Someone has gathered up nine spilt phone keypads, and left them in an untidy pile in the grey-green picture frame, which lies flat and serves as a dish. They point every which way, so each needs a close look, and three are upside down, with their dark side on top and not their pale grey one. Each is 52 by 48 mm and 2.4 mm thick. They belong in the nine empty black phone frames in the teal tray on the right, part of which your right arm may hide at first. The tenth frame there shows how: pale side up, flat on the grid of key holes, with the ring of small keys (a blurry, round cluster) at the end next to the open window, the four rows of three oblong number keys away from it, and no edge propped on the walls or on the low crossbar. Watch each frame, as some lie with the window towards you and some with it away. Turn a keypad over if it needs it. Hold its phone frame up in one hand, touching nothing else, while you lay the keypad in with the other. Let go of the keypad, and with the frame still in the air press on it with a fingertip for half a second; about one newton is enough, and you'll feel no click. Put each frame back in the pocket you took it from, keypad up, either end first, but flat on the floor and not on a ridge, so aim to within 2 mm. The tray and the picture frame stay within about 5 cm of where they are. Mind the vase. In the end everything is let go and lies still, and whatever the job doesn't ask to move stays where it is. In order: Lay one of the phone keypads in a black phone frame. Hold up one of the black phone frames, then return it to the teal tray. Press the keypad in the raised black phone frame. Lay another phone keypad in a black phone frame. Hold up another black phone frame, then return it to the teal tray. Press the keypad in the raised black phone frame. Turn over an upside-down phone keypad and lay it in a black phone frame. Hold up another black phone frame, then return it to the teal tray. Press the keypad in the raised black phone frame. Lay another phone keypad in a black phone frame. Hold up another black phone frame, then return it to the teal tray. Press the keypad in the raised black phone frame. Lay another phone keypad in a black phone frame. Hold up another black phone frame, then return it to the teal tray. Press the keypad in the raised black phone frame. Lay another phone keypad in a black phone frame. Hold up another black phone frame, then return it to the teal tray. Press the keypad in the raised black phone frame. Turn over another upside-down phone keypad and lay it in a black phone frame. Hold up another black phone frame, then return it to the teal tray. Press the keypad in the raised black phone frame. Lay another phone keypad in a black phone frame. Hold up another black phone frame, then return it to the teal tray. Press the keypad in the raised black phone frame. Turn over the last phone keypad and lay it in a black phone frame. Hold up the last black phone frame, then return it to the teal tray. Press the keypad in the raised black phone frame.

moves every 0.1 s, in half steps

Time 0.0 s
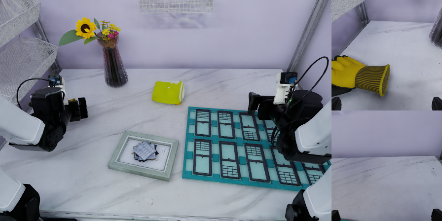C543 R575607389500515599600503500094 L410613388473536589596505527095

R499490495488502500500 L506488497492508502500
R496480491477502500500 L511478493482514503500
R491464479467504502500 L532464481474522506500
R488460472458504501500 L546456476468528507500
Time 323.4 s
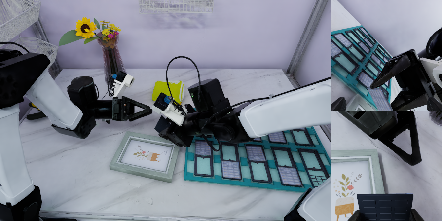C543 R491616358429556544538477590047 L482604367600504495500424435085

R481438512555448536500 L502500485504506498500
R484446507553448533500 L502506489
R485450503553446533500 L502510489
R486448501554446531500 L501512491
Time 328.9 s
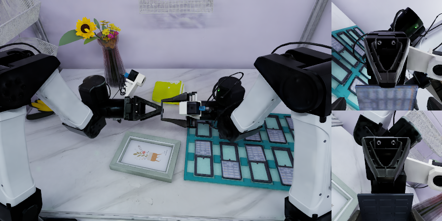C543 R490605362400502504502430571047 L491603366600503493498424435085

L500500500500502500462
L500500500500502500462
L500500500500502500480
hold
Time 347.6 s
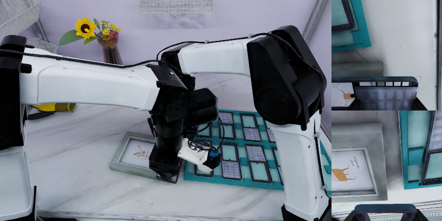C543 R502625344491593466596499472054 L500617325496600500477499403051

hold
hold
hold
L498500499500500500514
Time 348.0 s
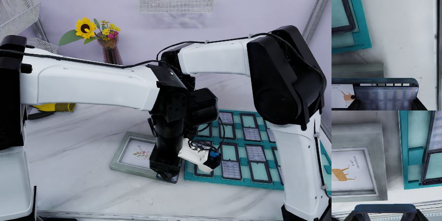C543 R502625344491593466596499472054 L501617325497600500477499403054

L498500499501500498509
hold
hold
L503492502
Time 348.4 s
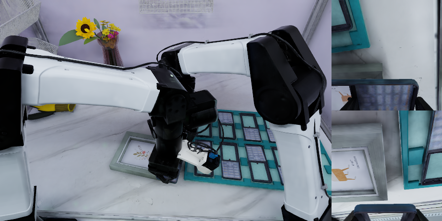C543 R502625344491593466596499472054 L500618325496600499477499403061

L503492502
L502492501
L502486501
L500478500
L497474489
L493470480
L489474471
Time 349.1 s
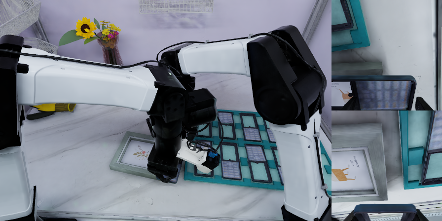C543 R502625344491593466596499472054 L500617324497600500477499403061

L486484464
L485500466
L489512475
L496518486
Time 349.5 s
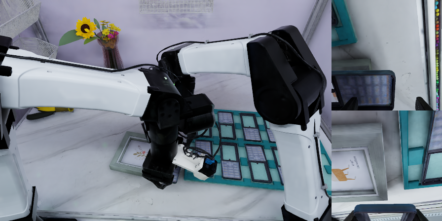C543 R502625344491593466596499472054 L497617320496600499476498403061

L502522492
L506524494
L507526495
L504522493
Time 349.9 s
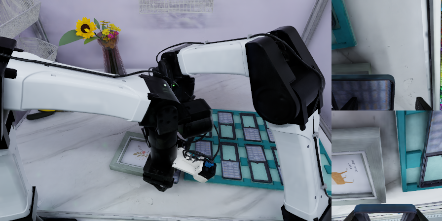C543 R502626345493594467596498473054 L498620321498600500477500403061

R495494497 L502516492
R493492496499502506490 L502512489
R493492496499502506490 L498512487
R494492494499502506490 L498512487
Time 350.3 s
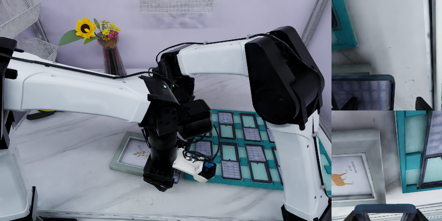C543 R502626345493594467596498473054 L498621321498600501477501403061

R494492494497502505490 L498512487
R494492494497502505490 L498510487
R496492495 L498510487
R496492495 L498510487
R496492495 L500510488
R496492495 L500496488
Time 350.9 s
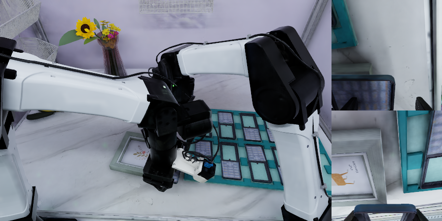C543 R502626345492594467596498472054 L497621321498600501478501403061

R498492496 L500482488
R498494496 L502472489
R501494498 L505466491
R504498500 L508472493
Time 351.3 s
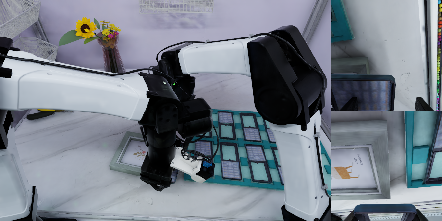C543 R500624344488593465596502472054 L496618320494600500478499403060

R508504502 L512478495
R510508503501498494490 L514484496
R510510503501498494490 L514484496
R510508503501498494490 L515484497
R510508503501498494490 L515484497
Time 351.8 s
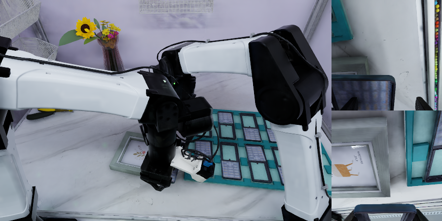C543 R501624343488593465596502471054 L496617320495600500477499403060

R507508504503498495490 L513486498
R506510506505498496490 L507490500
R505510507505498496490 L502494501
R507510508505500496490 L501494503
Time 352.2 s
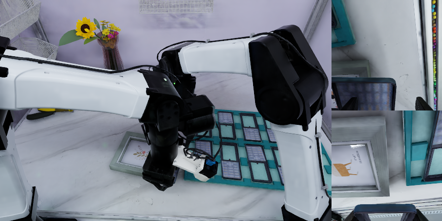C543 R501624343488593464596501471054 L498616319497600500477499403060

R505508507 L501496503
R502508504
R501506503
R501504503
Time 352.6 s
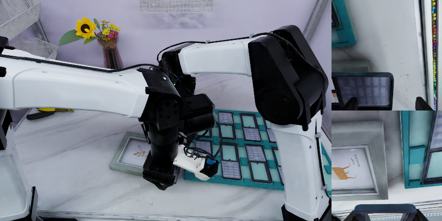C543 R501625344490593466596500472054 L498616319498600500477499403060

hold
hold
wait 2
R498502499 L497486498
L495472493
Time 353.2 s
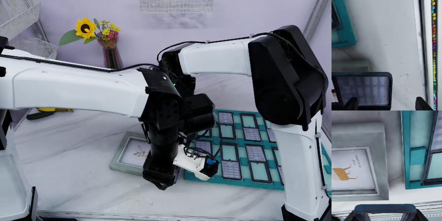C543 R501625344489594466596501472054 L498615319498600500477499403060

R508504498 L490460481
R517506498 L486454469
R533502498 L457460478
R546494501502496501490 L431466495
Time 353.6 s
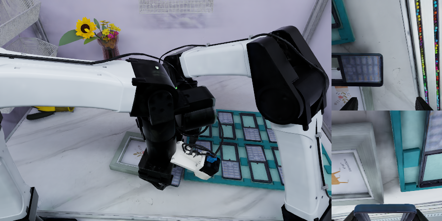C543 R504627343491593464596498471054 L496607316501600501476501403060

R551484504503494502490 L413472510499498506500
R564480505505492503490 L410486520497498510500
R576482504505490503490 L420496523496502511500
R582486501503490502490 L433506519496504511500
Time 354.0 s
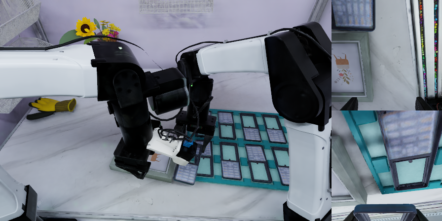C543 R515626344491593465595498470054 L485601320501600501480502402060

R587488501503488502490 L453512510497506510500
R588490500503486502490 L469514501497506510500
R591490499502486504490 L483514497498506508500
R570490499502486504490 L485516498496504507500
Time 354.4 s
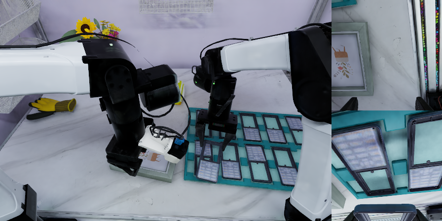C543 R529625345490593465596499471054 L482601320500600501479501402060

R571490497502486501490 L488516497496504507500
R575492494502484501490 L488516497496504507500
R587494493500486500490 L489512498497502505500
R573492493500488500490 L494510499
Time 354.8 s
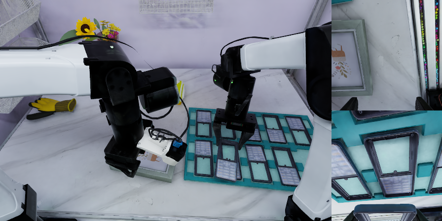C543 R541626346490594466596500472054 L481602320498600500477500403060

R573492493500486500490 L496506500
R577494491499484502490 L498504499
R587494490499484502490
R575494490500486500490
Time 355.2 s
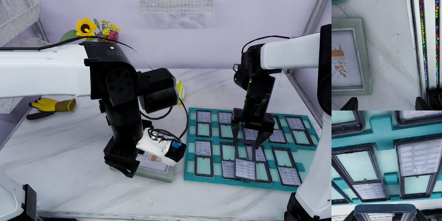C543 R553626346490594467596500474054 L480603320498600500477500403060

R572494491500484500490
R575494490497484501490
R586496492497484501490
R572496491497488501490
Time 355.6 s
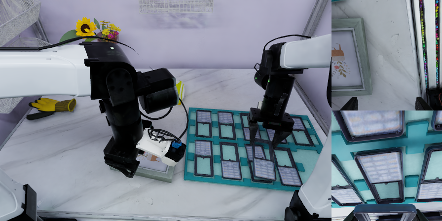C543 R566626346491594468597501475054 L480603320498600500477499403060

R570498490497486501490
R572502491497484501490
R583504492497484501490
R572506495496486500490
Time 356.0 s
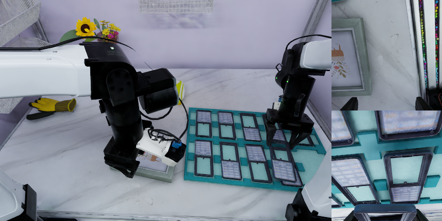C543 R578627345492594467597500477054 L480603320498600500477499403060

R572510500496484500490
R575510506497484501490
R584508511501486503490
R573506510502488501490
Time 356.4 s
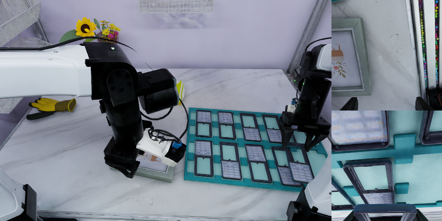C543 R589629345492594466598501479054 L481603320498600500477499403060

R563508511502486501490
R551510508500484500490
R547512511500486500490
R543510509500490500490
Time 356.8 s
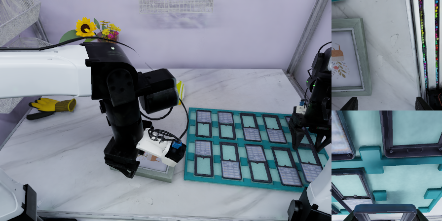C543 R597630345493594466598501482054 L481603320498600500477499403060

R539508509502492501490
R525504509502492501490
R518506508502492501490
R516508509500492500490
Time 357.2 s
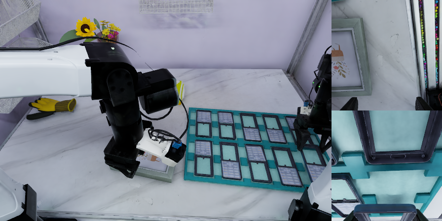C543 R600631345494594466599501484054 L480603320498600500477499403060

R520512509500492500490
R521512507500494500490
R523512508500494500490
R518508508500494500490
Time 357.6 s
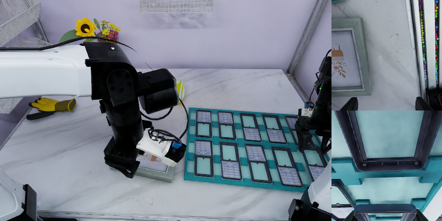C543 R602633345494594466599500485054 L480603320498600500477499403060

R514504508
R509502508
R508500507
R508500507
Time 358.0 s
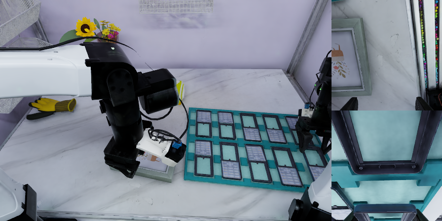C543 R603634345495594466599500486054 L480603320498600500477499403060

R508500507
R506500506
hold
hold
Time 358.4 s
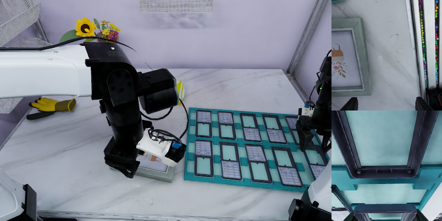C543 R604634346495594466599500487054 L480603320498600500477499403060

hold
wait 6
R498508499
R498516499
R498518499
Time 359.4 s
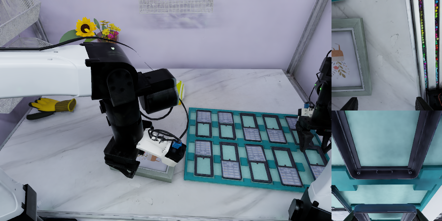C543 R604634346495594465599501487054 L480603320498600500477499403060

R498520499
R498522499
R497520498
R495518497
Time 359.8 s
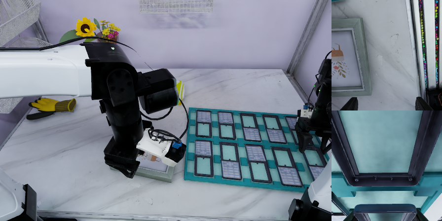C543 R604636347495594466599501487054 L480603320498600500477499403060

R495514497
R495514497
R496514495
R496514495
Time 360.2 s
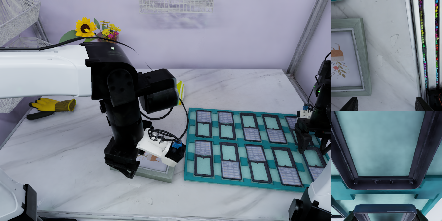C543 R604637346495594466599501487054 L480603320498600500477499403060

R495512497
R497512501
R496514500
R497516498
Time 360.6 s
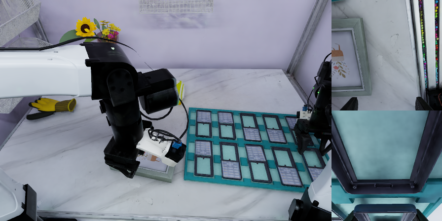C543 R604638346495594466599501487054 L480603320498600500477499403060

R495514497
R497510498
R496508500
R496506500
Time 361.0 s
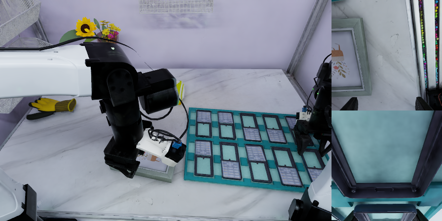C543 R604638346495594466599501487054 L480603320498600500477499403060

R496506500
R497506498
R497506498
R498504499
hold
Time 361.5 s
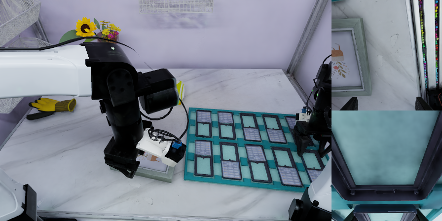C543 R603639346495594465599501487054 L480603320498600500477499403060

hold
hold
R499500502502500501517
R499500502502500501517
R499500502502500501513
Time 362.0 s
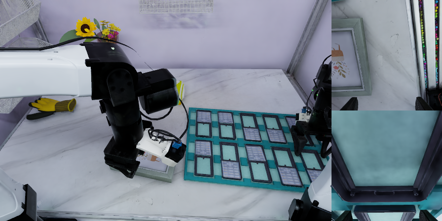C543 R604639346495594466599501487069 L480603320498600500477499403060

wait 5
R501496498
R501492498
R498480499
R498470499
R500454500
R502442504
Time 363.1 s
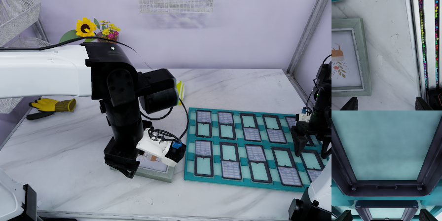C543 R603638345494593464599501487069 L480603320498600500477499403060

R491426508514500496500
R476418509524500495500
R451408509534500494500
R429408508537500496500
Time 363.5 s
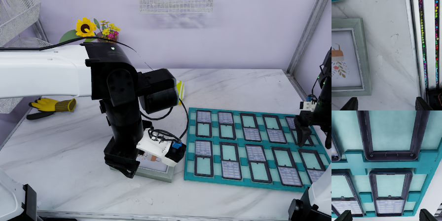C543 R600627347498597476599499488069 L480603320498600500477499403060

R410410508540502498500
R403410511542504499500
R401410512542506499500
R400408514544506500500
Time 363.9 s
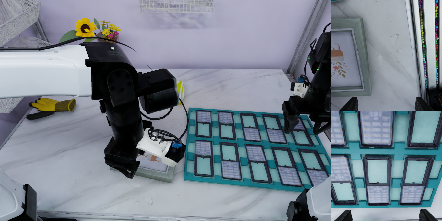C543 R585612349501600497600498491069 L480603320498600500477499403060

R398412513544508500500
R401414512544510500500
R413424510541512501500
R427430511539512500500
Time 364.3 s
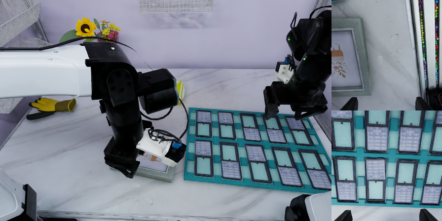C543 R568600350501598518600500493069 L480603320498600500477499403060

R451444513537514500500
R465452517536514498500
R486464520529514498500
R497476521523510497500
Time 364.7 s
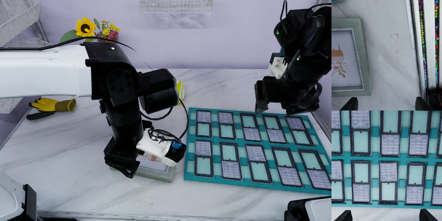C543 R562594350502596529600501491069 L480603320498600500477499403060

R504484521517510498500
R505486519514506499500
R503484518514504499500
R501482519514504499500
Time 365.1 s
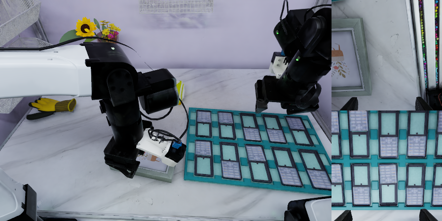C543 R562594351503595531599500488069 L480603320498600500477499403060

R503484515512502500500
R500488512507502500500
R500492507
R500494504
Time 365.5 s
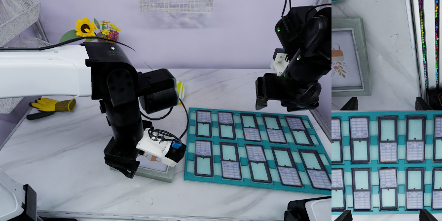C543 R562593352504594534599500487069 L480603320498600500477499403060

R499496502
R499496502
R499496502
R499496502
R499496502
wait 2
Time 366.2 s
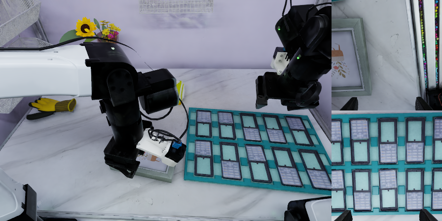C543 R562592353504594535599501487069 L480603320498600500477499403060

hold
hold
hold
hold
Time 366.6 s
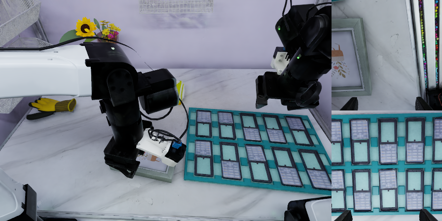C543 R562592353504594535599501487069 L480603320498600500477499403060

hold
hold
hold
hold
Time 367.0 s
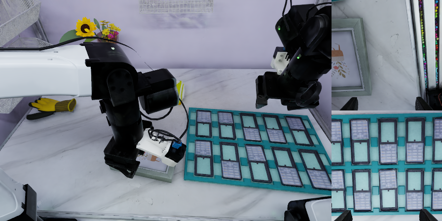C543 R562592353504594535599501487069 L480603320498600500477499403060

hold
hold
hold
hold
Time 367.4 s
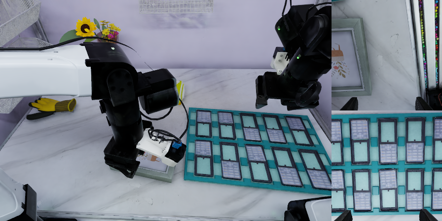C543 R562592353504594535599500487069 L480603320498600500477499403060

done
